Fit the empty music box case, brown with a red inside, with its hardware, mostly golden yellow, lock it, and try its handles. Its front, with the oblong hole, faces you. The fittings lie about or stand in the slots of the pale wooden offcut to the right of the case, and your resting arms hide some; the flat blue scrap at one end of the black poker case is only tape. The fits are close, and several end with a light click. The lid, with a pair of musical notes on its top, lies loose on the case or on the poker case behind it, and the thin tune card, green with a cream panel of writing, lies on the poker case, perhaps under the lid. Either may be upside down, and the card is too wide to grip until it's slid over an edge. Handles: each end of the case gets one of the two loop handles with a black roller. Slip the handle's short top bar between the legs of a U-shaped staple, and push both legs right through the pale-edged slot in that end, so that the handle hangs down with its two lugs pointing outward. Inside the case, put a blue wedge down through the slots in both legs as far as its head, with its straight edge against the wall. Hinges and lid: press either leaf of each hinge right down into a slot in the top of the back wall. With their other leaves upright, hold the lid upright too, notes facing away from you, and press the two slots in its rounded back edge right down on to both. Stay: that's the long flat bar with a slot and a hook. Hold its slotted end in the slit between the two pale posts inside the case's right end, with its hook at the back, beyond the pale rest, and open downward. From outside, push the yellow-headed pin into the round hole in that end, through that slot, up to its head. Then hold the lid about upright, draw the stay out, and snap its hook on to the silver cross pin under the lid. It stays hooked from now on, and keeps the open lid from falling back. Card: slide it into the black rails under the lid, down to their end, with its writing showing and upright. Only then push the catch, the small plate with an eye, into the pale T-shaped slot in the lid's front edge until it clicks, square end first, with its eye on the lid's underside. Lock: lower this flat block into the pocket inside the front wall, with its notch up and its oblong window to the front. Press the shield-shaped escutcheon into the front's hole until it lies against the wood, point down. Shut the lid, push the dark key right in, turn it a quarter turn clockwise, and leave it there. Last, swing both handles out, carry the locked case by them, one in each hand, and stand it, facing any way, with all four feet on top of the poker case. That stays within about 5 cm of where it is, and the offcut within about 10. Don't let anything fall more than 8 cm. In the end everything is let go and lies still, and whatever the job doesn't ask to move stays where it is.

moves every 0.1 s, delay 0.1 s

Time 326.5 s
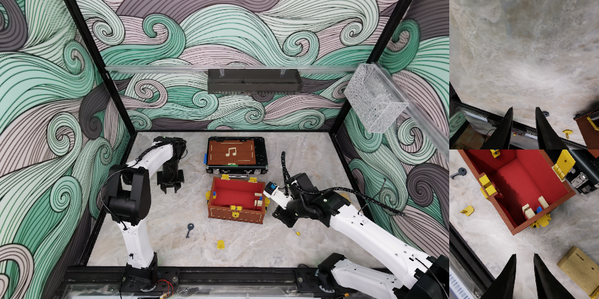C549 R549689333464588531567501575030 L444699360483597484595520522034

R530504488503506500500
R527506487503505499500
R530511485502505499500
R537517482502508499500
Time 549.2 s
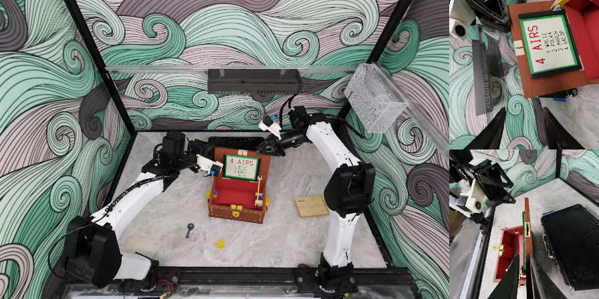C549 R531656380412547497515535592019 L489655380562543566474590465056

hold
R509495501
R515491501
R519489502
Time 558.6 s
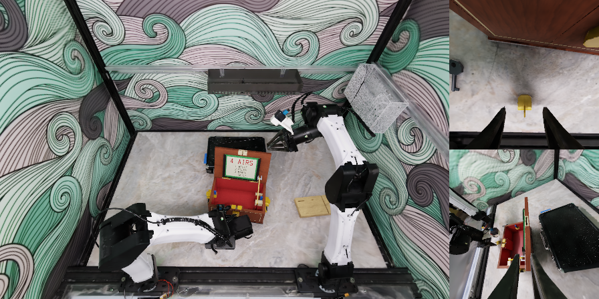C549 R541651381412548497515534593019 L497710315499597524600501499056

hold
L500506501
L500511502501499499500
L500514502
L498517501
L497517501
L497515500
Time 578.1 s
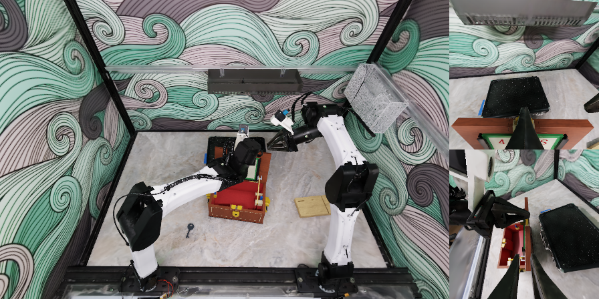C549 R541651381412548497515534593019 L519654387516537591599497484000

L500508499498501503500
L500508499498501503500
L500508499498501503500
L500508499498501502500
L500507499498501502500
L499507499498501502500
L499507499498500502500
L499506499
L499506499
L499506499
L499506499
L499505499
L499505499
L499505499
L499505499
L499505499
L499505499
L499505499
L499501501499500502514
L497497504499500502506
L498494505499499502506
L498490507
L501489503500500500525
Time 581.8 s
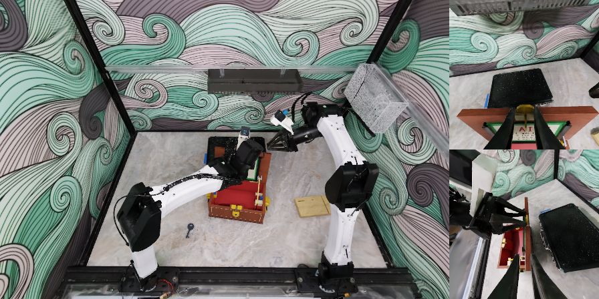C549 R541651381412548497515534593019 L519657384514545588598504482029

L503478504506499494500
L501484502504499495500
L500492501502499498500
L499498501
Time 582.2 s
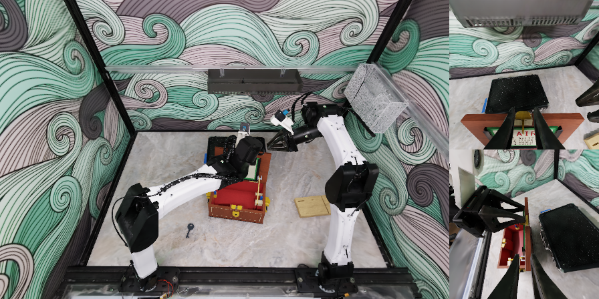C549 R541651381412548497515534593019 L520651384516540590598499483029

L499502501
L499504501
L500504500
L500504500
L500504500
L500504500
L500504500
L500504500
L500504500
R504498496499505494500 L498495494497502504500
R507495493497509487500 L496486487496504507500
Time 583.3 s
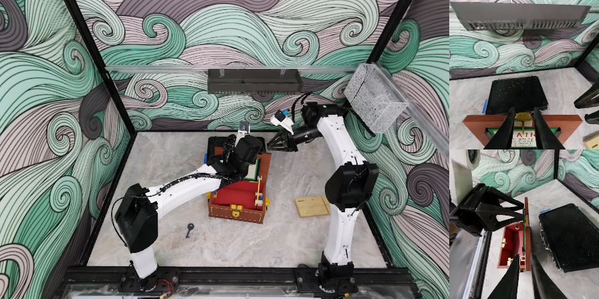C549 R541651381412548497516535593019 L519650385516540590599499483029

R515496487496514482500 L494484489492509511500
R523496484497517480500 L492486493490513514500
R529505479497519479500 L491492494487517517500
R534512479497520479500 L489498495485519519500
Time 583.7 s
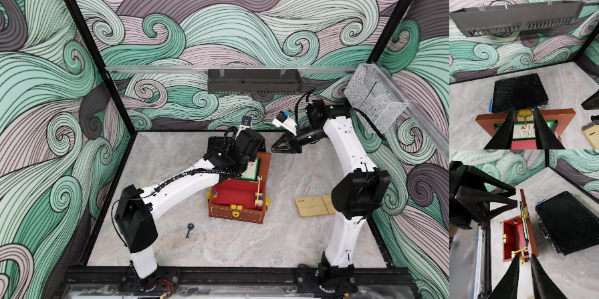C549 R545649376421561504532536588019 L519644383518545587597506477029

R537519480498520480500 L489506495484520519505
R539521483499520482500 L492514495483521518505
R533518489501517486500 L496523494484518516500
R532518490502517487500 L495526495483519515500
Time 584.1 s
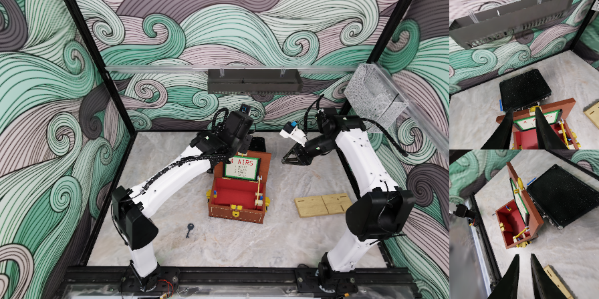C549 R555654366434574513553533579019 L514637384524555580591515463033

R532519489503517487500 L494523494483520514500
R530517490503515488500 L494518496485518511500
R531516489504517488500 L491515495485519510500
R532518489504519488500 L490517494484521509500
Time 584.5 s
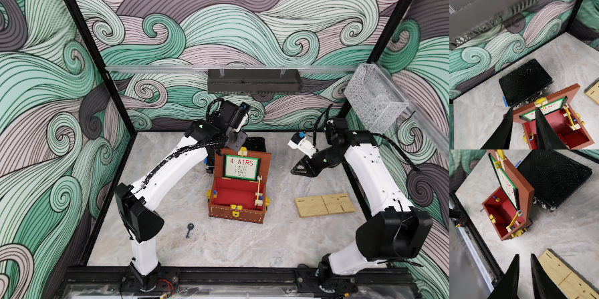C549 R563660359446581521567527569019 L511639384527567569583519448033

R528518491503516489500 L492518494485519508500
R529518492505518489500 L489520494484521507505
R531520493506521488500 L488521492482524506505
R531524491506524488500 L484521493482527503500
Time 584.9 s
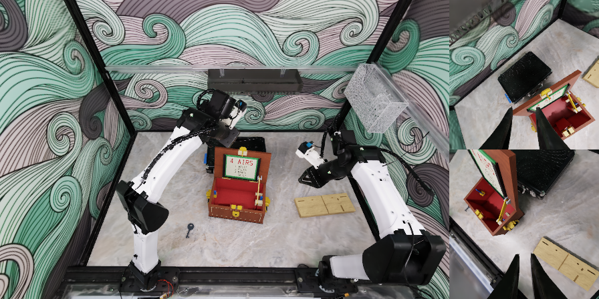C549 R571666353458586529579519558019 L506639386532575558574518435036

R529520494507525488500 L480521493482529501500
R523515502508523489500 L480524490484531497500
R519512507508522490500 L483523489487532493500
R513508510507517492500 L485525487489532489500
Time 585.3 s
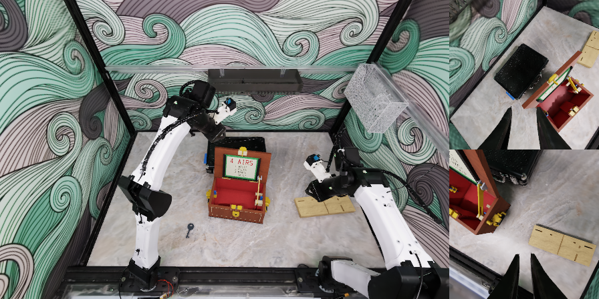C549 R577673347474588539591509540019 L496641388542581541558511419037

R511505510507514494500 L487524489490532485500
R510502510506511495500 L490522489491531482505
R508501509506509496500 L492518490493529478505
R505499509505506497500 L496525490491527476500
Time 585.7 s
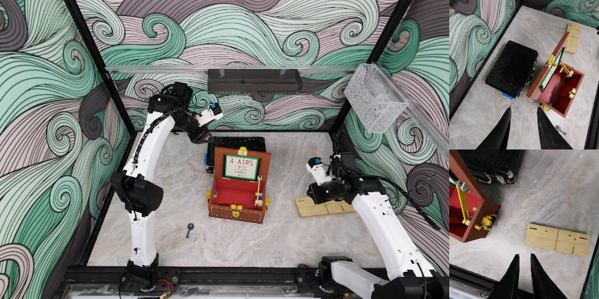C549 R580676347483589543596504529019 L487646388557578524538501408040

R504499508505504498500 L499530490488524474500
R503498508504502498500 L503528491488520472500
R503498508504501498500 L505523490489515473500
R502498506504501498500 L507516489491512475500
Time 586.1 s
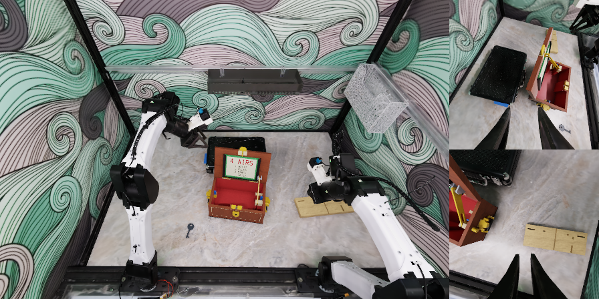C549 R580676348486588545597502526019 L483655389574567506520488403042

R501499504 L511509491493508479500
R501500502 L514506493495506483500
L514506494495504486500
L514506495495503488500
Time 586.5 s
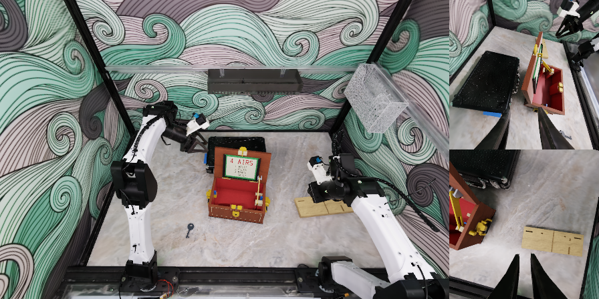C549 R581675349488587548597500525019 L484659387582557499511482402042

L513504495495503488500
L513503494495503489500
L512501493495503490500
L511500493495502491500
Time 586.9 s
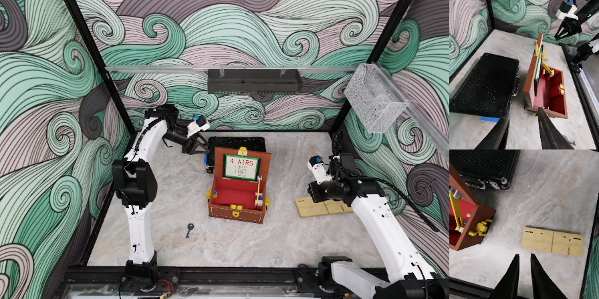C549 R581675349488587549597500525019 L486661388584554498510481402042

L510499493495502492500
L508499492495502493500
L508497492495502493500
L508497491494502493500
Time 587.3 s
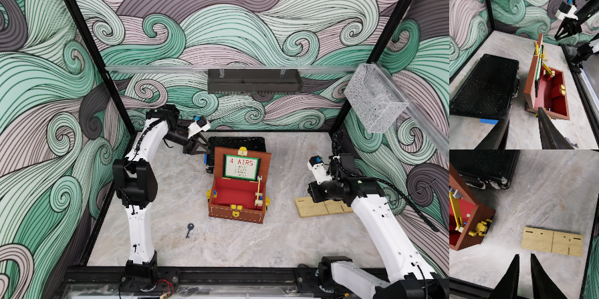C549 R581675349488587548597500525019 L486662388585553498509481402042

L507497492495502494500
L505498494496501495500
L502499496497500497500
L501500498
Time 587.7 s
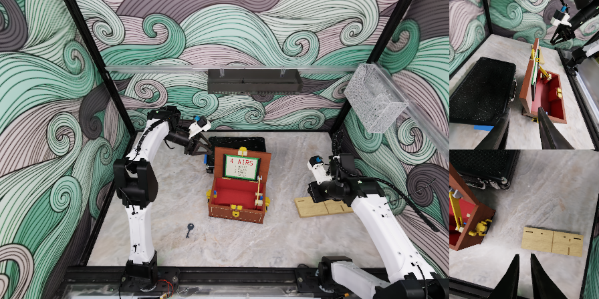C549 R581675349488587548597500525019 L488661386587548495507478403042

hold
L499498500
hold
hold
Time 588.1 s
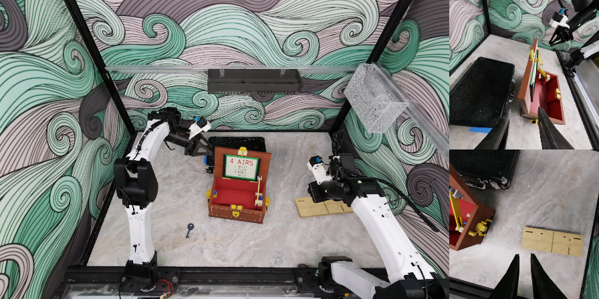C549 R581675349488587548597500525019 L488661386588547494506476403042

hold
L507502500
L514505499501500500500
L520507498
L523504499503500499500
L517499500507500499493
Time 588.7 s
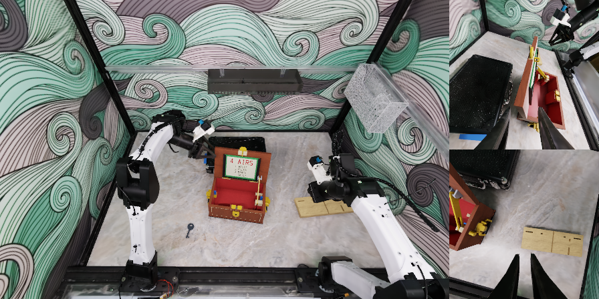C549 R581675349488587548597500525019 L493665384588547492506473404042

L510495500510500498493
L502491494517501498486
L498489488523503497490
L497489482528505497493
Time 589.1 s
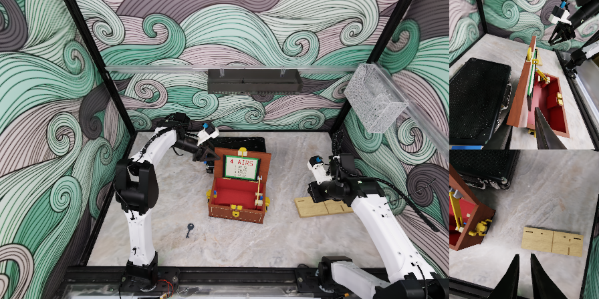C549 R581675349488587548597500525019 L496666381589546494505478403029

L498489482532506497500
L498491483534506498500
L498493484535506498500
L498496486536506499500
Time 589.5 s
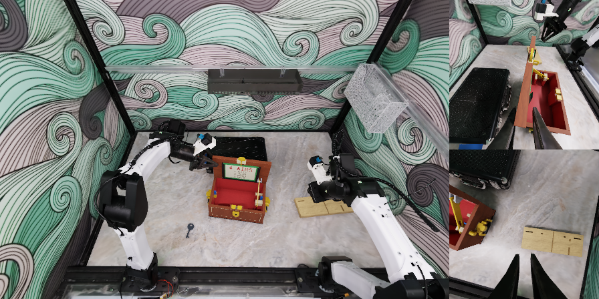C549 R581675349488587548597500525019 L494665372590544500500500400025

L498499487537506500500
L498501489537505501500
L498502489538504501500
L497504490538503502500
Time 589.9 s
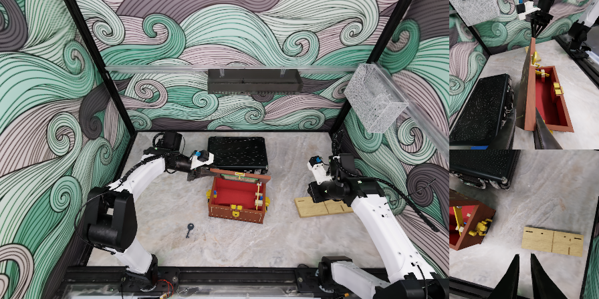C549 R581676349488587548597500525019 L493666363591541506494526404025

L497505492539503502500
L497505494539502502500
L497506496540501502500
L498507497540500502500
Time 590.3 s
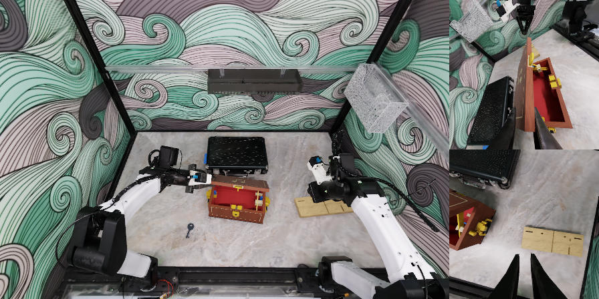C549 R581676349488587548597500525019 L492672354591539512490550414025

L498506499540500502500
L498506502541499502500
L499506503541499502500
L499506505542498502500
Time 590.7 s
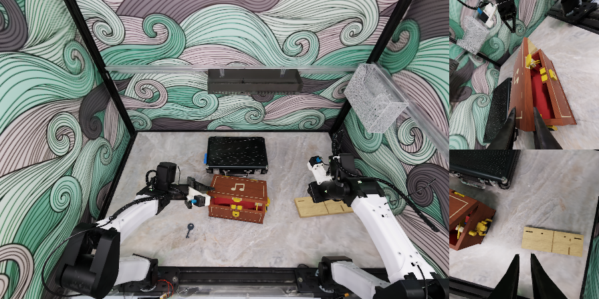C549 R581676349488587548597500525019 L491679348591537520487571431025

L499505508542497501500
L499503510542497501500
L499500512541496500500
L497495514537495500500
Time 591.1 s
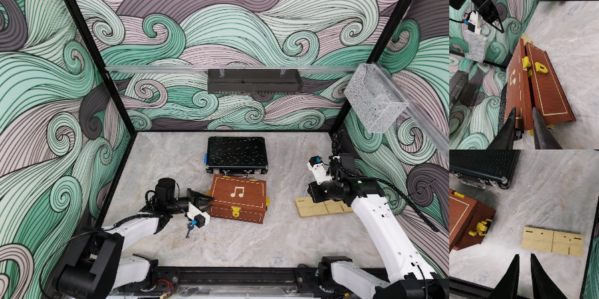C549 R581676349488587548597500525019 L490688343590532528484586452025

L494492515534495500500
L491493514526494501500
L488494512521494501500
L486494510515494501500
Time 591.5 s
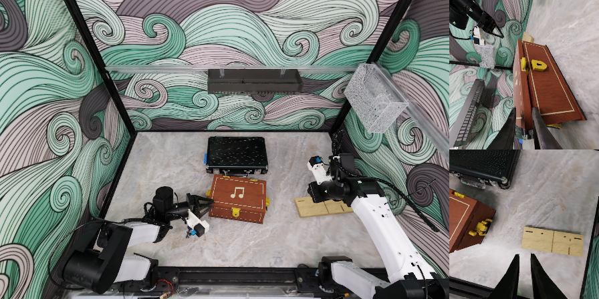C549 R581676349488587548597500525019 L490689342591523533485595474025

L485493510512494501500
L486493509509494501500
L487493507508495501500
L487492506507496501500
